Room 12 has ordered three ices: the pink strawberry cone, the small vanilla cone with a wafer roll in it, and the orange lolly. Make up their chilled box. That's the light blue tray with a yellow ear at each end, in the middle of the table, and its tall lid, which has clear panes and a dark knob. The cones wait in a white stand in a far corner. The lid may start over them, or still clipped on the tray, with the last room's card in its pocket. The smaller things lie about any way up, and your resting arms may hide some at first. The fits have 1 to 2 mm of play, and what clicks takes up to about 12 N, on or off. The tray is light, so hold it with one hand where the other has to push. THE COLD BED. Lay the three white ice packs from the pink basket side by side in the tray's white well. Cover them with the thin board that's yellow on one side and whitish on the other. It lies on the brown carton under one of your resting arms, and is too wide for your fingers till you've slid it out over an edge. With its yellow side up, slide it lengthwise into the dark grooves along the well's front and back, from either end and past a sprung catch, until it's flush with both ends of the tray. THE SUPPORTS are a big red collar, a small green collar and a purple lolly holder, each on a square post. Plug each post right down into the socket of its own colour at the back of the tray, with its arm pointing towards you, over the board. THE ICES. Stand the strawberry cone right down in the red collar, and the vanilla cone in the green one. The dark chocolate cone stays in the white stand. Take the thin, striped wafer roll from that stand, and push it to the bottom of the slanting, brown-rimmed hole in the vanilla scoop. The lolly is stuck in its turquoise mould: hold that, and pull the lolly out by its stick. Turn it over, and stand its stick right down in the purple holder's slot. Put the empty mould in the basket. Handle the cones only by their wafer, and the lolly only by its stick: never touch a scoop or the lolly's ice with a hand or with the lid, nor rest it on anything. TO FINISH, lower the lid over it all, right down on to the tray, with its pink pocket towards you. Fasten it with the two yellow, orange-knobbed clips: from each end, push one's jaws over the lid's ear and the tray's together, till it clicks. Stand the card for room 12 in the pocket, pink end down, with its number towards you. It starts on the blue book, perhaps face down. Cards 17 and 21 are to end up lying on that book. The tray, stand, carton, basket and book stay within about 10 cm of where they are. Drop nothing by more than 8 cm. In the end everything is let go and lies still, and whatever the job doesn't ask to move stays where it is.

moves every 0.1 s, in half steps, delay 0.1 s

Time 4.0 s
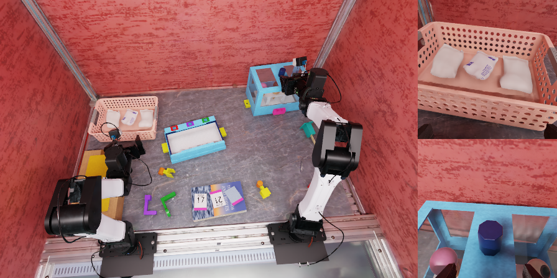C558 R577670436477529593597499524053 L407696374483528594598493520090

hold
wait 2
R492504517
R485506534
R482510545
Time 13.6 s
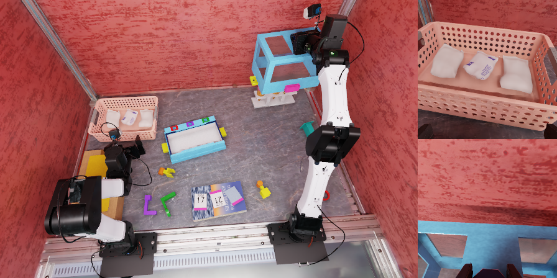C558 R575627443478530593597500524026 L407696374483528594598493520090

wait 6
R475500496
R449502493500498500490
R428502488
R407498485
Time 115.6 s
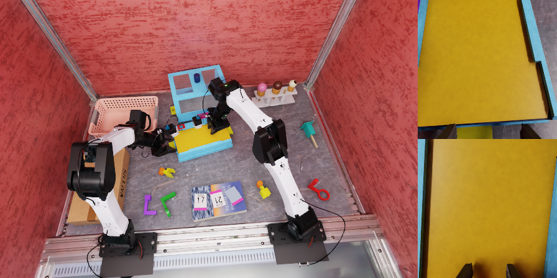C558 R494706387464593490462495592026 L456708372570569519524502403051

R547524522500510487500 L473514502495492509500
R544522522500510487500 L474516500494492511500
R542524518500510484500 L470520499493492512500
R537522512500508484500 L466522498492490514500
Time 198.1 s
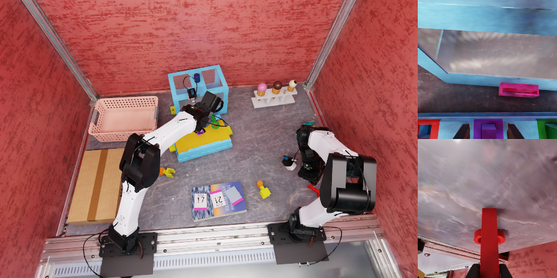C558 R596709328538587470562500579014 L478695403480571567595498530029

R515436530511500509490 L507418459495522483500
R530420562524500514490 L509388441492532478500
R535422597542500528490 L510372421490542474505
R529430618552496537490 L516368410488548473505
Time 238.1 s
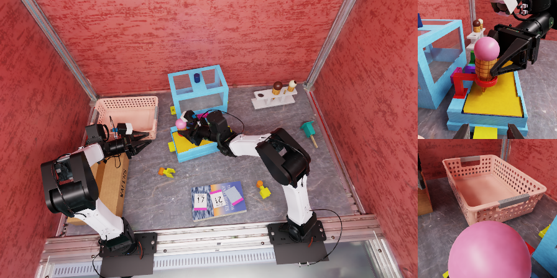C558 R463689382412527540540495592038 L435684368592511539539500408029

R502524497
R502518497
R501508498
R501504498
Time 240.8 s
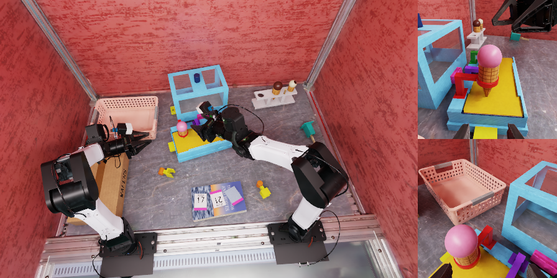C558 R485673381426531560562497579059 L435684368592511539539500408029

R659480545500528500500
R654490541498522499500
R647496538500514500500
R641498538501510498500
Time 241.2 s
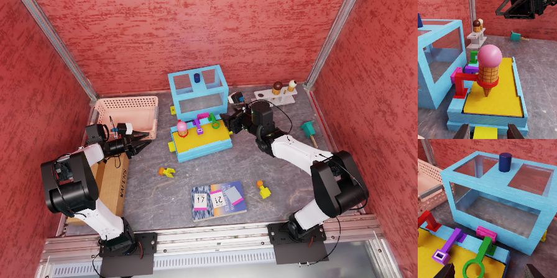C558 R517673392441532574578499562055 L435684368592511539539500408029

R637500540501506498500
R633500542504504498500
R629508547504502498495
R624514553502502497495
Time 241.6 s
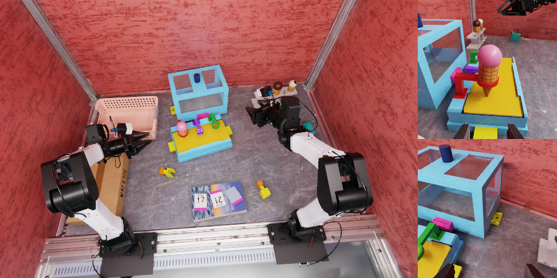C558 R543676401450534580585500553053 L435684368592511539539500408029

R622510562507500498500
R621500566510500497500
R622504569510498497500
R620506571510498497500
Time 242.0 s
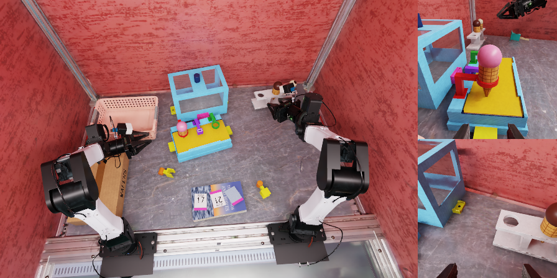C558 R567682411456535583589502546051 L435684368592511539539500408029

R618514574510498497500
R615524577508500496500
R604534578508500496500
R596540579507500498500
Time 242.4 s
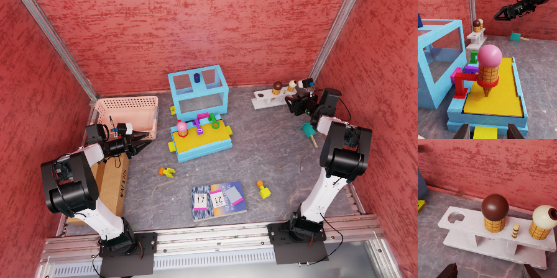C558 R589689424461534586591501541051 L435684368592511539539500408029

R569542573507500498500
R549540567505500497500
R518528551505496497500
R502516540508496496500
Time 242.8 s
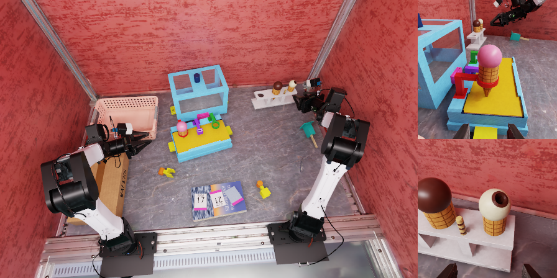C558 R599699435464534587592502538051 L435684368592511539539500408029

R496500525508496496500
R498490516508496496500
R497482513507496495500
R497480513507496495500
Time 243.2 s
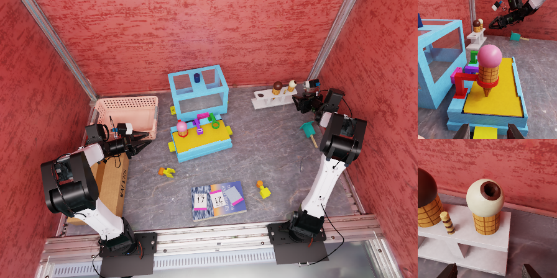C558 R600701436464534587592502538051 L435684368592511539539500408029

R496482512505496497500
R494486511505496497500
R494492508
R493500502
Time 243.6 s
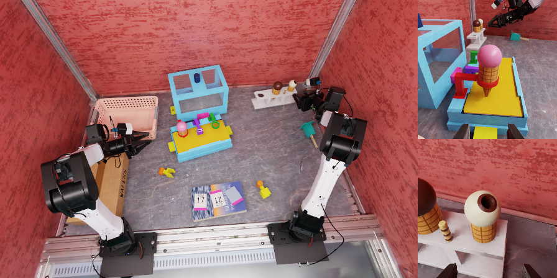C558 R600699437464532587592499539051 L435684368592511539539500408029

R494502501
R496502499
hold
hold
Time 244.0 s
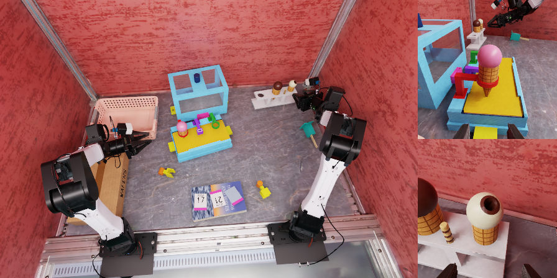C558 R599699438463532587592499539051 L435684368592511539539500408029

hold
hold
hold
R492502514500502503500
R482504529500504503500
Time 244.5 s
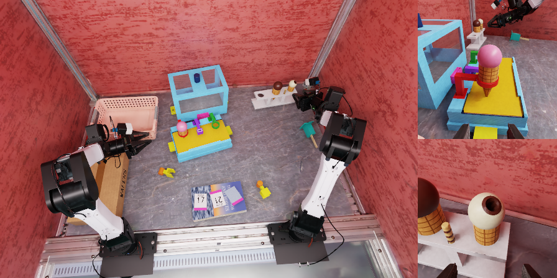C558 R599699438463532587592499540051 L435684368592511539539500408029

R476508540500506503500
R479510539499508504500
R491506534499508504500
R503504528500510503500
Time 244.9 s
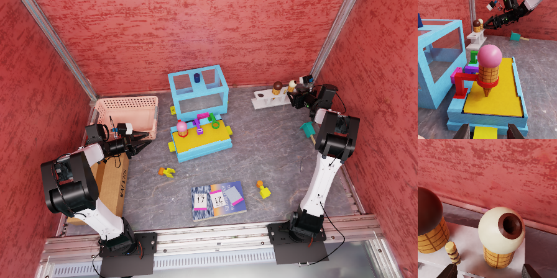C558 R593701444461532586591499542051 L435684368592511539539500408029

R510502523500510503500
R507506521499508502500
R505506517499508502500
R502506517499506502500
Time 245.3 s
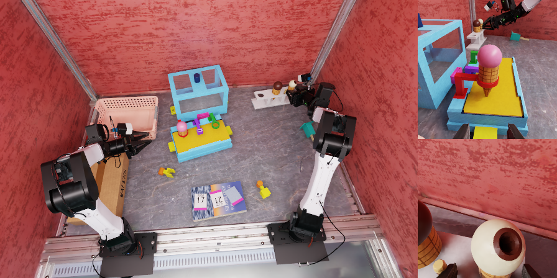C558 R593701447462531587592499540051 L435684368592511539539500408029

R502508517498506503500
R503508518498506503500
R504510511496508505500
R506510505495508503500
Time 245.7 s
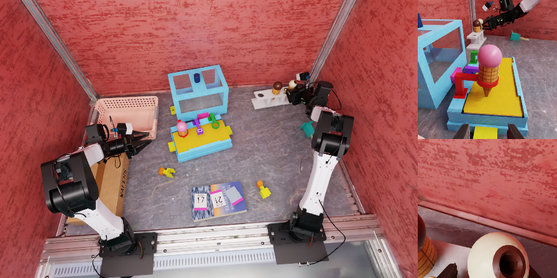C558 R592701449462530587591498540051 L435684368592511539539500408029

R506508502495508503500
R507506501496506502500
R507506501496506502500
R507506501496506502500
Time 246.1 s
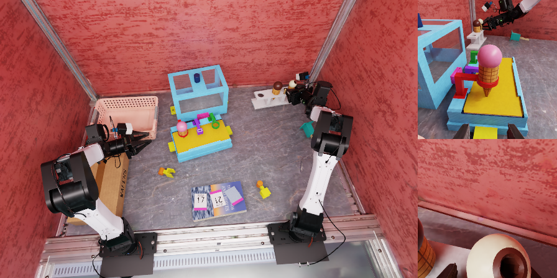C558 R592702449463530588592499540051 L435684368592511539539500408029

R507506501498506503500
R504504501
hold
hold
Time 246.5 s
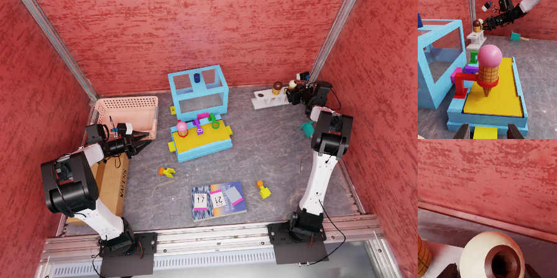C558 R593702450465531588593500537051 L435684368592511539539500408029

hold
hold
hold
R498502499500498500495
R498502499500498500495
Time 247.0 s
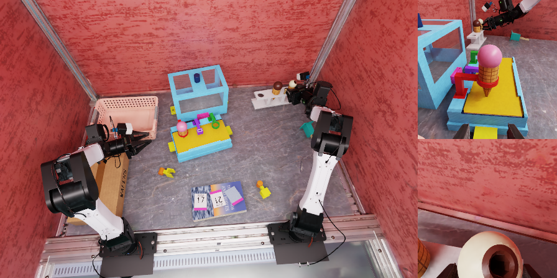C558 R593702450465531588593501537050 L435684368592511539539500408029

R498502499500498500490
R498500499500498500490
R498500499500498500490
R498500499500498500490
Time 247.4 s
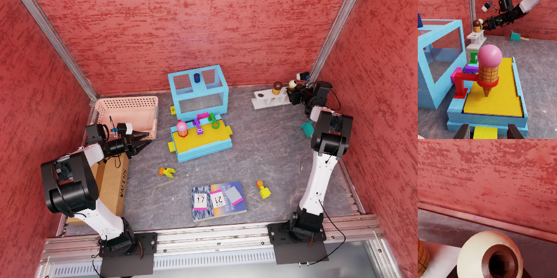C558 R593702450465531588593500537036 L435684368592511539539500408029

R498500499500498500490
R498500499500498500490
R500500500500500500490
R501500498500500500495
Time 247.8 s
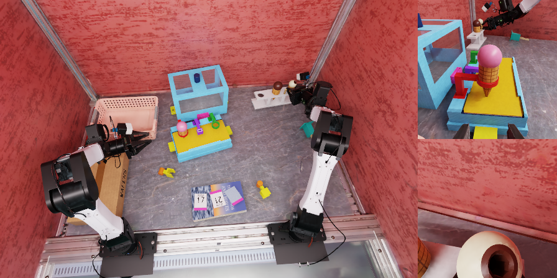C558 R593702450465531588593501537030 L435684368592511539539500408029

R501500498500500500495
R501482498500500500495 L521502496495500509500
R500462497500500500505 L541506494491500521500
R500438497 L574502490487492538500
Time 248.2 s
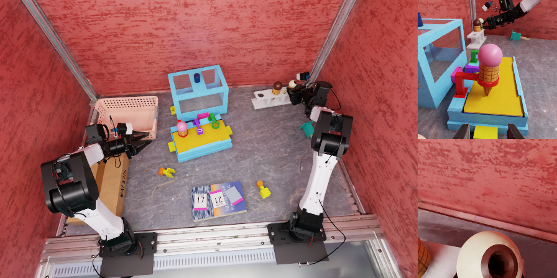C558 R593702450465531588593501537030 L437685368591514539539500408029

R500414497 L602496484484486552500
R501384496500496500500 L612480482490470551500
R502354494504494498500 L604470491497452546500
R487308487510484497500 L593458495503434528500
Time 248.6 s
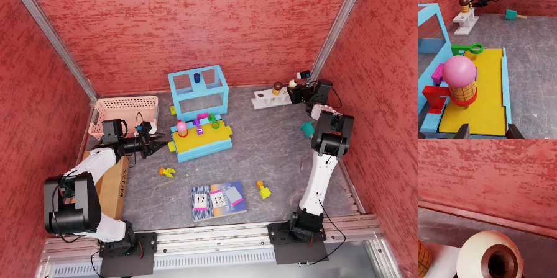C558 R593699449463535586593505538030 L458681362584537539539508408029

R469278478514476496500 L586442502511424512500
R440276460512470494500 L576442507518414484500
R417290441509466495500 L569444509524410460500
R397324420505466497500 L551492526522414446500
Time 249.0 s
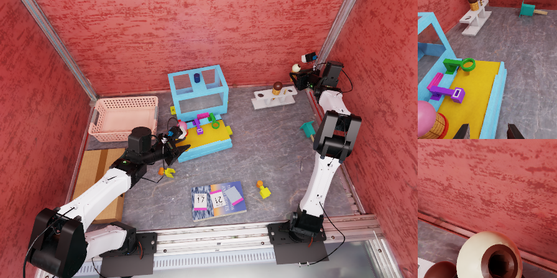C558 R588674448455531584588501547030 L476676356572539557556514419029

R373350412502464497500 L536522544523422439500
R357374404501464498500 L511532563522436443500
R353390398502466497500 L498520560524450450500
R354412391502468497500 L493472551529466457500
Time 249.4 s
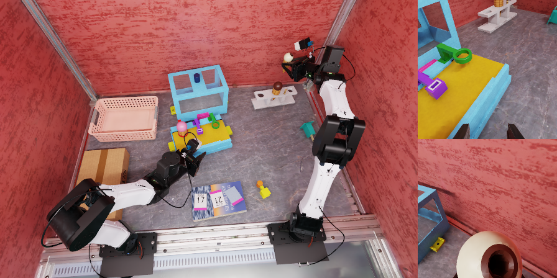C558 R569654438441531575578500562030 L486693357558531575578506437029

R357428391502472497500 L497450536530478462500
R357446394504472498500 L494444521525486472500
R357456394506472499500 L494452511519490479500
R360472396507472498500 L493462505514492486500
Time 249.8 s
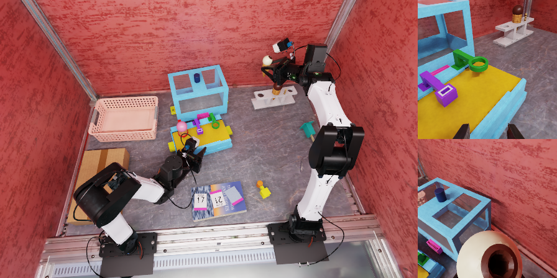C558 R544647422429532563566501575030 L487693363554518582584501445029

R362480400510474500500 L493472502512492489500
R369496408513474500500 L494480501507494491500
R375510413516474500500 L493484499506494492500
R388536426516474500500 L494488498504496495500
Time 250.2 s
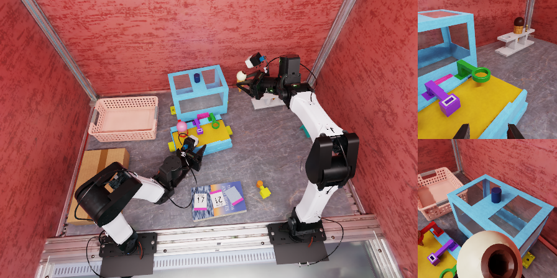C558 R516653404417534545549502587030 L486689364553512584585500447029

R400556433517474501500 L495494496
R426576451519476502500 L497498498
R444588468520474503500
R469584491522480505500
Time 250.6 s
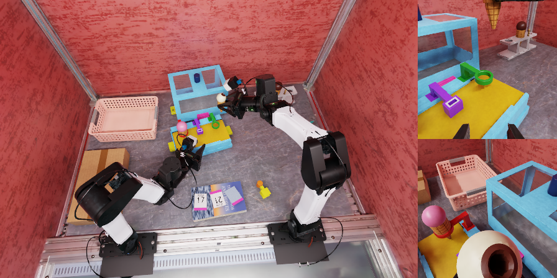C558 R503668394412535533536503593030 L486689363552511585586499448029

R488584503517484504500
R496556502517490504500
R498524503517494504500
R498496503516496505500
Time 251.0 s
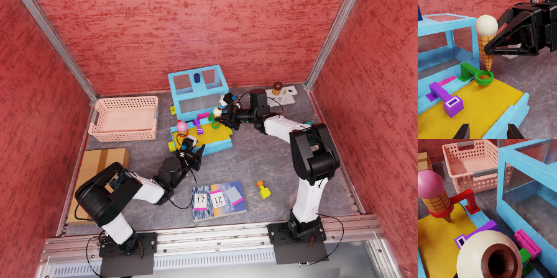C558 R500686393410534527529501596030 L486689363552511585586499448029

R499484504515498504500
R502486501510498503500
R503490500506498502500
R504494498
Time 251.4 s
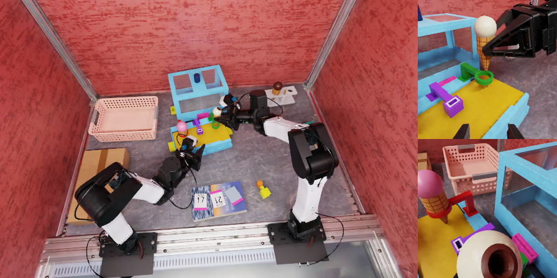C558 R500684393409531528529497596030 L486689363552511585586499448029

R504494498
R501496498
R501496498
R500494500
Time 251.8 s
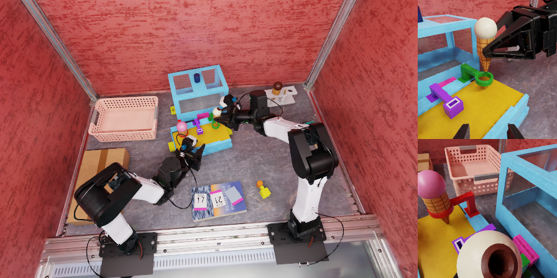C558 R500684393409531527528496596030 L486688363552511585586499448029

R502494501
R500496500
R500496500
R500496500
R500496500
R500496500
R500496500
R495496496502500501500
R491498493
R490498490503500502500
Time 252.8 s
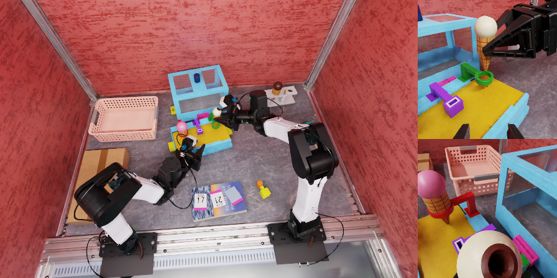C558 R500685393409530527527496596030 L486689363552511585586499448029

R490496490
R491492493
R491488498
R494490501
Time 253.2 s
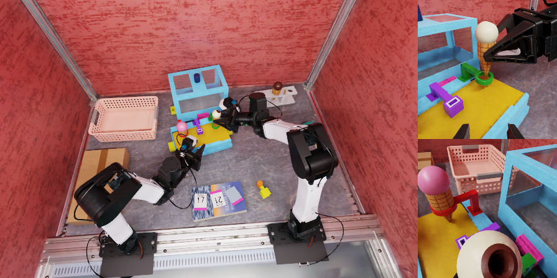C558 R499686391408530527527495596030 L486689363552511585586499448029

R496496502
R496502502
R496508502
R496514502
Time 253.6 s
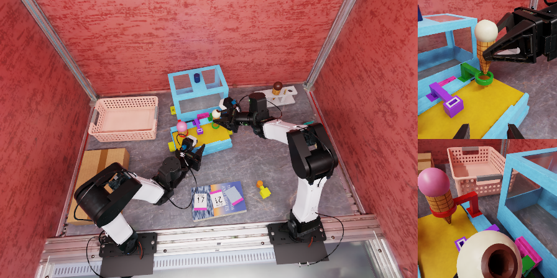C558 R499685391408529527527494596030 L486689363552511585586499448029

R496520502
R495532503
R495544503
R495542503
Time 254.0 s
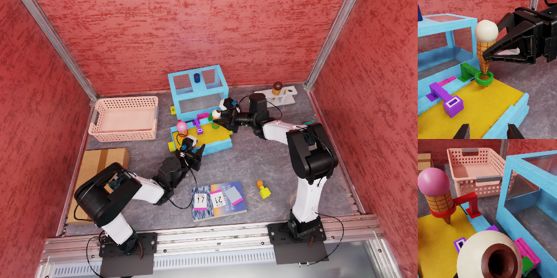C558 R499686392408528528527492596030 L486689363552511585586499448029

R495544503496502499500
R495538503
R495536503
R495534503
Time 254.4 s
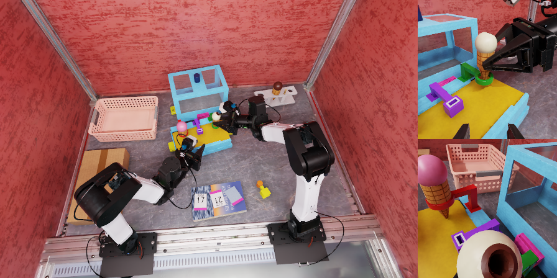C558 R499691392408528528526492596030 L486689363552511585586499448029

R495532503496502499500
R495532503496502499500
R496534502494502498500
R494534501493502499500
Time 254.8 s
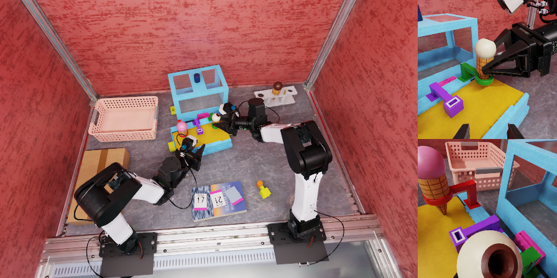C558 R498693392408527528526491596030 L486689363552511585586499448029

R496528499493502499500
R496524499494502498500
R496518499494502498500
R496516499494502498500
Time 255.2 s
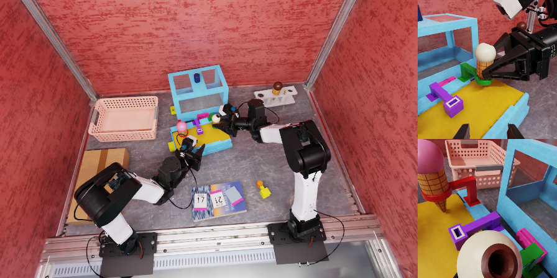C558 R498694392408527528526492596030 L486689363552511585586499448029

R497514500494502498500
R497514500494502498500
R497516500494502498500
R497516500494502498500
R497514500494502498500
R497514500494502498500
R497514500494502498500
R499512502
R499508502
hold
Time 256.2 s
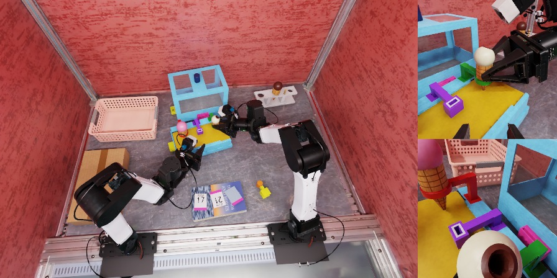C558 R498696392408529528527493596030 L486689363552511585586499448029

hold
R499500502
R499498502
R499498502499500502523
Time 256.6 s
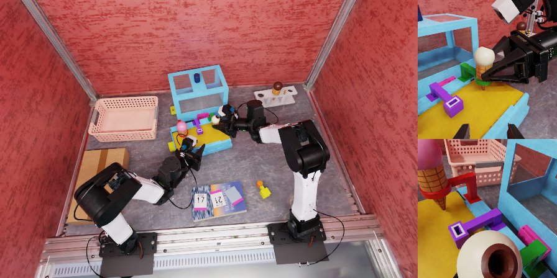C558 R498696392408529528527494596030 L486689363552511585586499448029

R499498502500500500523
R499496502500500500514
R500494503
R500492503
